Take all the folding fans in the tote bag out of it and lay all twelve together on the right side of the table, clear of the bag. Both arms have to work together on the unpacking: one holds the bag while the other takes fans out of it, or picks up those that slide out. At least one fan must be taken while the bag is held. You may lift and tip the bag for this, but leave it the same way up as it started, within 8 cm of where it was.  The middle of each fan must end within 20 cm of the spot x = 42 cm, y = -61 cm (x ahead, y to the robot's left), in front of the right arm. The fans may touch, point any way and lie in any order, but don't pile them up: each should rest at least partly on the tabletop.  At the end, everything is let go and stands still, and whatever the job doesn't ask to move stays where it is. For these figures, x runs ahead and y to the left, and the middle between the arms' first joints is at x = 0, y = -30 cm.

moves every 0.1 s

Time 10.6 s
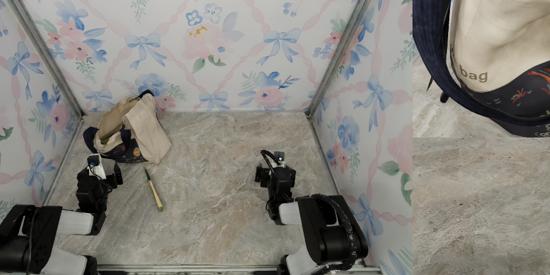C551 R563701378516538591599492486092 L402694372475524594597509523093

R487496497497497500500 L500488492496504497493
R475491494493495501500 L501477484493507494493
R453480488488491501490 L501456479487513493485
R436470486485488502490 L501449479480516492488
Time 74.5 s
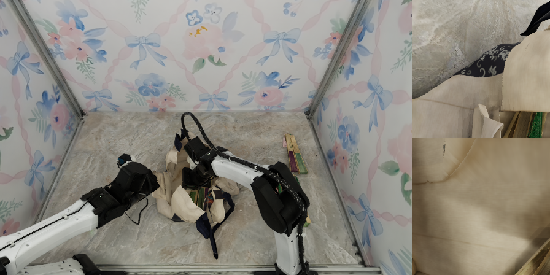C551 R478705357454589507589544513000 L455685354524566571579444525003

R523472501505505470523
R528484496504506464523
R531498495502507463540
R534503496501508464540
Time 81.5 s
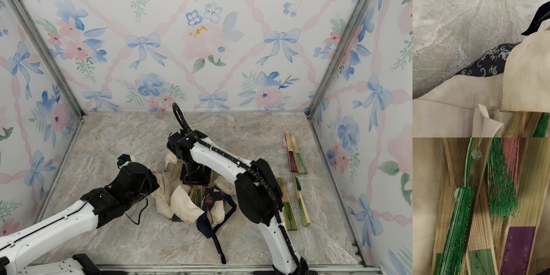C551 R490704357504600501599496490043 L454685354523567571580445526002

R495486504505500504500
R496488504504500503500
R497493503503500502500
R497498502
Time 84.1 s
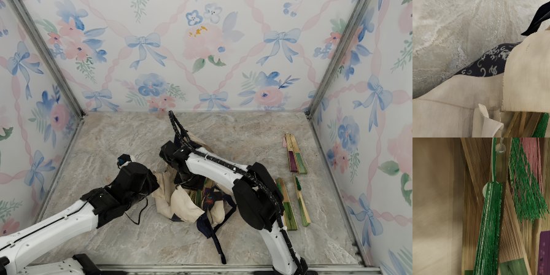C551 R485707358504599516597500475015 L454685354523567571580445526003

R505508500499501498478
R504507499499500498493
R504507499499500498493
R504506498499500498493
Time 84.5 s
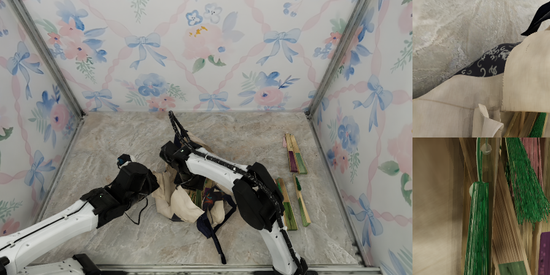C551 R485708358504599516597500475008 L454685354523567571579445526003

R503506498
R503506499
R504506499
R504506498
R503506498
R503506499
R503506499
R503506498
R504494501
R505482504
R504470506500493498493
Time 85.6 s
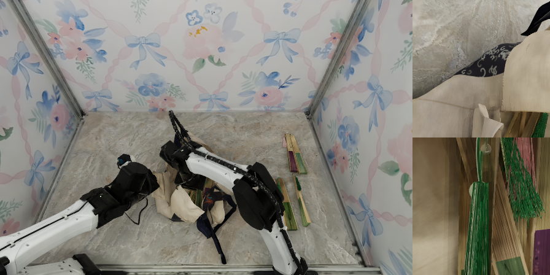C551 R486706358505599515597499475008 L454685354523567571579445526003

R501461508502485499493
R498457506505473500493
R497454503507463500493
R495435505514461503493
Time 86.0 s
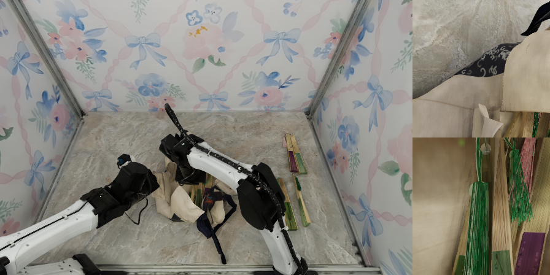C551 R486699359504598518600497498008 L454685354523567571579445526003

R491416507520463507493
R491398505518474514493
R492389504513484519493
R498390502507493522493
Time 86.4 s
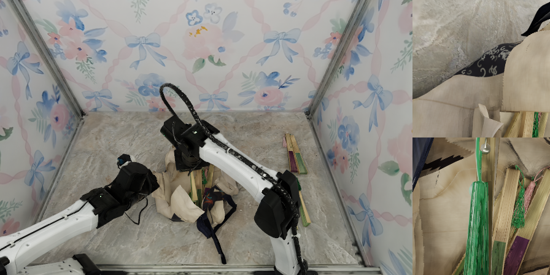C551 R484671362486593533598507520008 L454685354523567571579445526003

R508398496502498522493
R536423499499508518493
R554446503497515514493
R571479503493518506493
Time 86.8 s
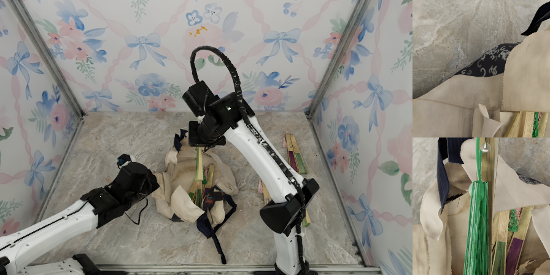C551 R496648366476589539597522509008 L454685354523567571579445526003

R577487502493517503493
R579503492493510499493
R578516485492504496493
R571533480489497493493
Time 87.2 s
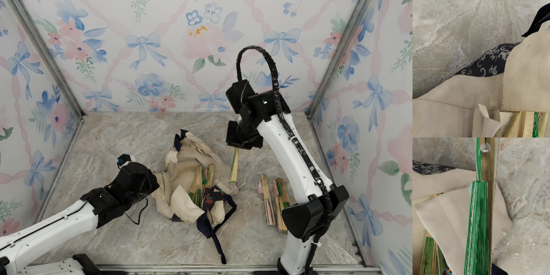C551 R526655365491596528598513488008 L454685354523567571579445526003

R561539484489492492493
R542550487491490494493
R529557490493489496493
R514564492496489499493
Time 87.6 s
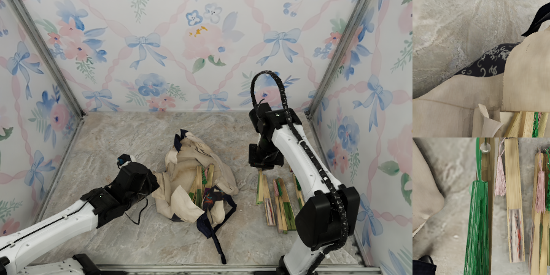C551 R544678355501600506599500490008 L454685354523567571579445526003

R506566498499490501493
R500562504502492502493
R498555509504493503493
R496541515506495503493
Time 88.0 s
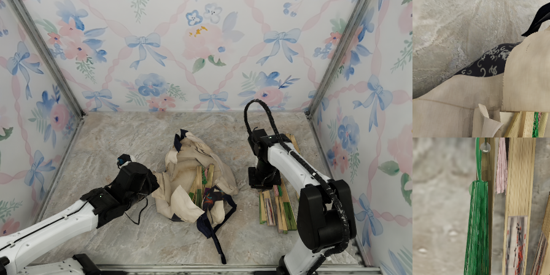C551 R546701349503600498600497497008 L454685354523567571579445526003

R495533517505496504493
R495528518504497504493
R495525515503498504493
R494516513503498504493
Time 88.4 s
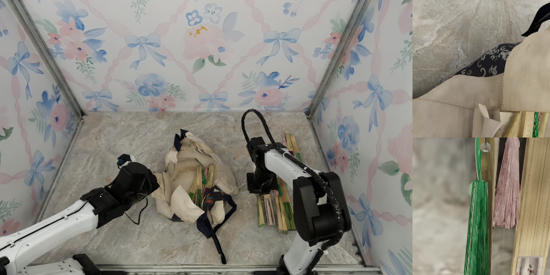C551 R546712351503600498600497498008 L454685354523567571579445526003

R494507511503498504493
R494499510503499504515
R495497507502499503515
R495496505501499503512
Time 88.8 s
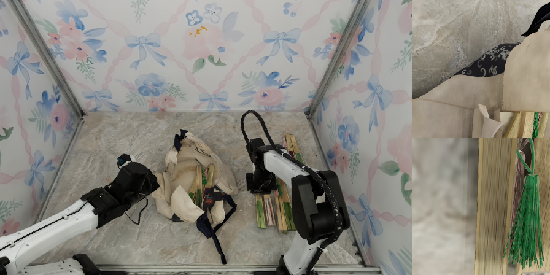C551 R546713352503600500600497498021 L454685354523567571579445526003

R495495505501499503500
R496481504504499503500
R497467503507499503500
R491440507513497503500
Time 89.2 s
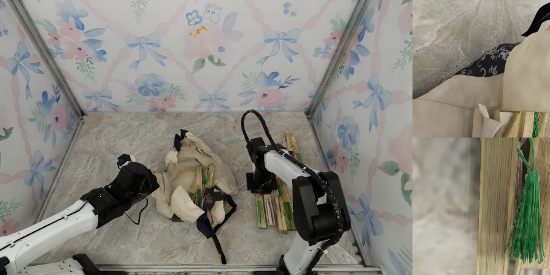C551 R546710352502600501600498498021 L454685354523567571579445526003

R485416512519495504500
R468400524523492504500
R454397528524488504500
R445400529523487504500
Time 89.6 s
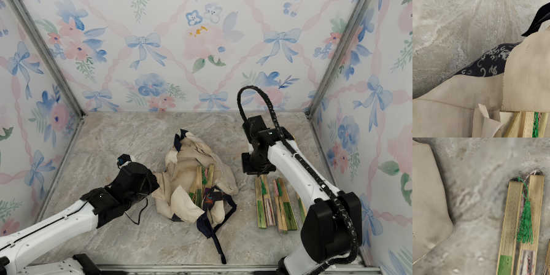C551 R536680362497596527600501508021 L454685354523567571579445526003

R445404528522488503500
R443420519518489502500
R440435510516490501500
R433462488510490501512
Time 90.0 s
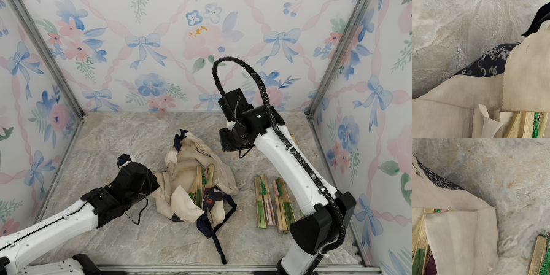C551 R515654369488588547597500523024 L454685354523567571579445526003

R429478475507492501512
R431501467502494500515
R434516468499497500509
R456541484492504499505
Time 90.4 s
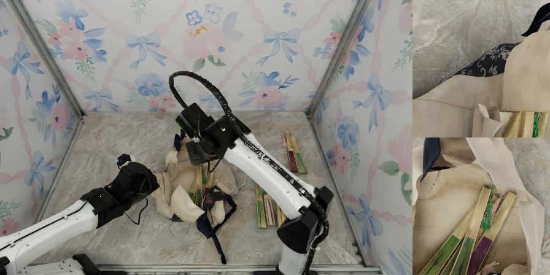C551 R492657357485588545594498535041 L454685354523567571579445526003

R473560498487508498500
R490572506483513497500
R495575507481516498500
R497568504480518501500
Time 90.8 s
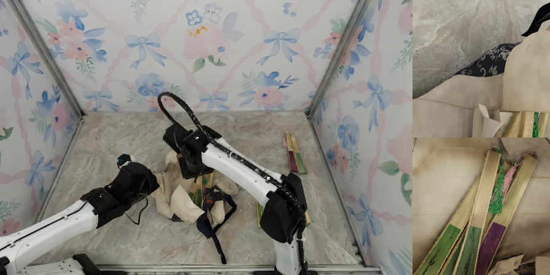C551 R490681357499596529597493525042 L454685354523567571579445526003

R498562502480519503500
R499550500483518504500
R498540499485516505500
R495522498491511505500
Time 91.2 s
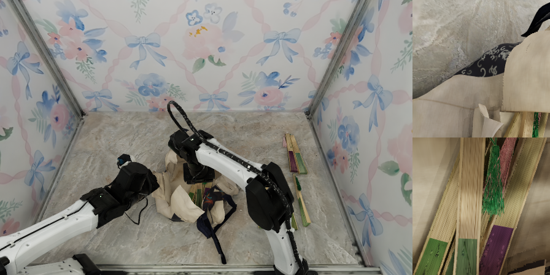C551 R493698357504599511599495509042 L454685354523567571579445526003

R493509499495507505500
R492501498498503504500
R493499499499502504500
R494499499499501503500
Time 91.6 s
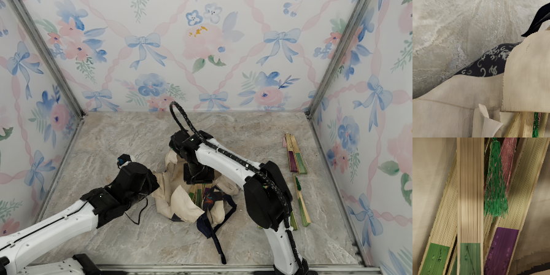C551 R492700357503600509600496505042 L454685354523567571579445526003

R494499499499501503500
R495499499
R496499500
R497499500
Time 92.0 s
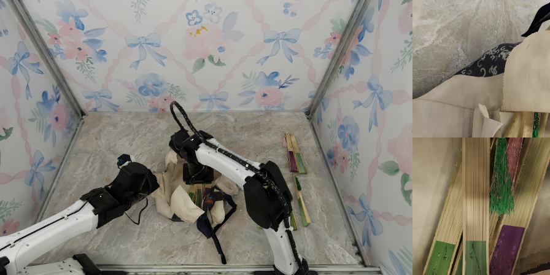C551 R491700357501600508600498504042 L454685354523567571579445526003

R498499501
R499499501
hold
R499499501
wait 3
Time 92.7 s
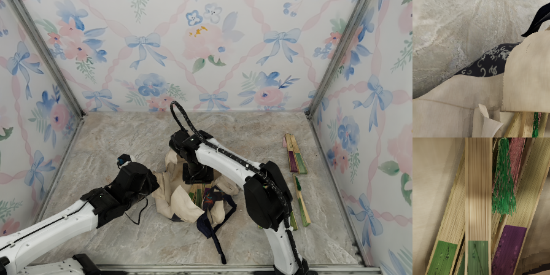C551 R491699357501600508600499504042 L454685354523567571579445526003

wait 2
R502511507498502500500
R504521513496503500500
R503520512496503500500
R504512507497502500500
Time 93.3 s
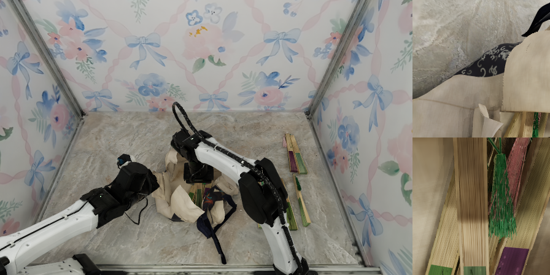C551 R492705360502600505600498501042 L454685354523567571579445526003

R501510502
R498513501
R499521500
R501527498
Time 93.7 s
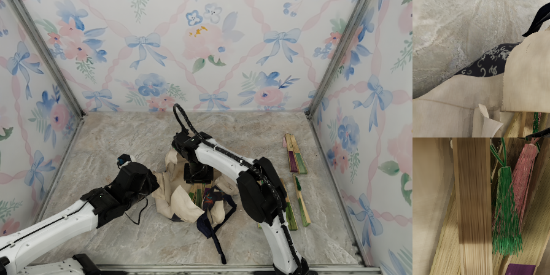C551 R491708361501600506600499500042 L454685354523567571579445526003

R502522497
R501514498
R501507498
R502505497
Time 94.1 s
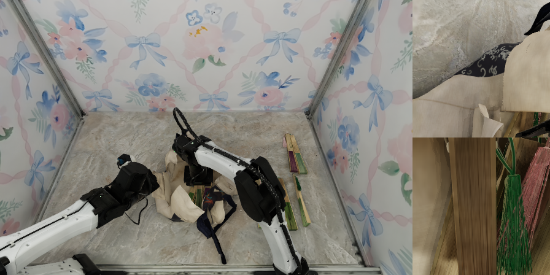C551 R491712361500600506600500500042 L454685354523567571579445526003

R503505496
R504505495
R504504496
R502502497
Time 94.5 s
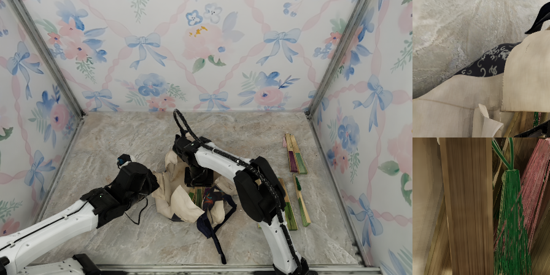C551 R492713361501600505600499500042 L454685354523567571579445526003

R501499499500499500460
R501499499500499500460
R501499500500499500479
R501499500500500500479
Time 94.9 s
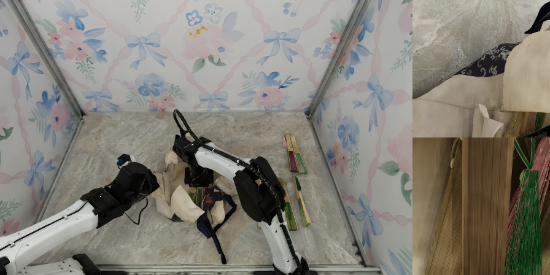C551 R491713360501600505600499501021 L454685354523567571579445526003

R501499500500500500479
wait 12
R502487501
R503475502501499500490
R495462499510492501490
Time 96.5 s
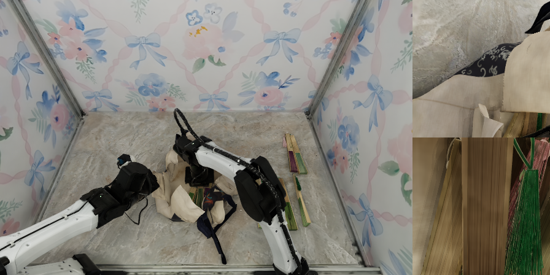C551 R492712361501600504600499502021 L454685354523567571579445526003

R486452496518485502490
R480438496527481504490
R474431497532479505490
R479421501530483505490
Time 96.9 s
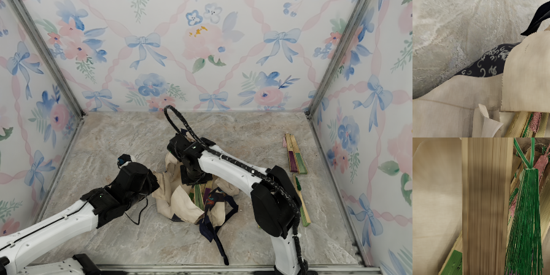C551 R488695358494596526598501519021 L455685353523567571579445526003

R486414505527488504490
R493405508522493503490
R496396507518495503490
R513403509513499502490
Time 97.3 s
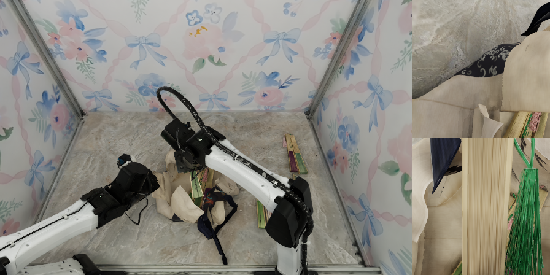C551 R485666361485588545596502527021 L455685353523566571579445526003

R531417510508501500490
R558454519501505496490
R577481530496509494490
R582516537491509494490
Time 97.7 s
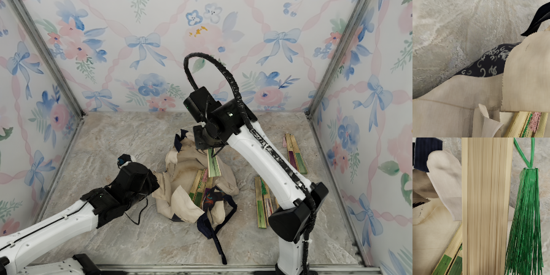C551 R504650369491587549598499519021 L455685353523566571579445526003

R575529538491506497490
R565545540492502500490
R557550547495500503490
R554552554497500504490
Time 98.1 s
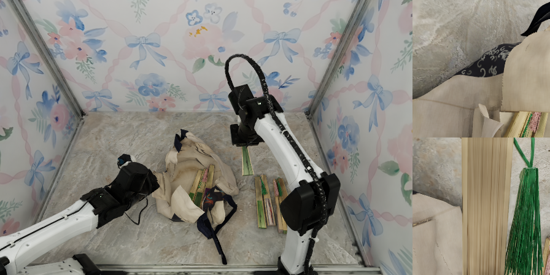C551 R533667379502594533600496508021 L455685353523566571579445526003

R552552560499500505490
R550559563496500504490
R550566561493500503490
R548563558491500502490
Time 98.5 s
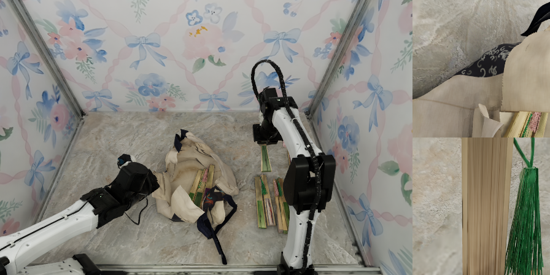C551 R555689394503598521600497501021 L455685353523566571579445526003

R548556556491500502490
R540547546493500502490
R534544533494500502490
R518539516495499502490
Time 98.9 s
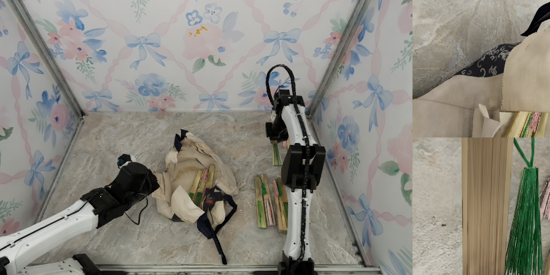C551 R572705409503599514600497498021 L455685353523566571579445526003

R507534510498498502490
R499531507499498502490
R497532509
R495524512502499502490
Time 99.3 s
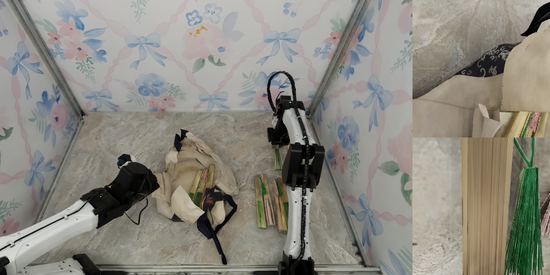C551 R574713408503600509600497499021 L455685353523566571579445526003

R494518511502499502490
R494510512503499502514
R494507511503499502513
R494505510502499502512
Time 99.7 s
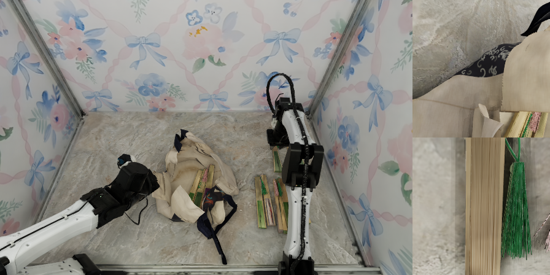C551 R574715409503599510600497499033 L455685353523566571579445526003

R494504509
R493490506503500502500
R491475501503500502500
R480451493506498502500
